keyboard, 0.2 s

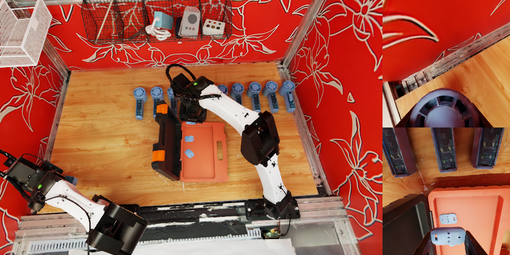R -2 782 446, -9 99 10, 99 10 -7, 39. L -530 761 209, -62 72 31, 45 0 89, 58. Camera 888, 0 88 47, 100 0 0

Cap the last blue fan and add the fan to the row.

R> a4 r31 s5 i4 e2 j5 x7 L> d13 r14 w20 i1 e2 l2 x41
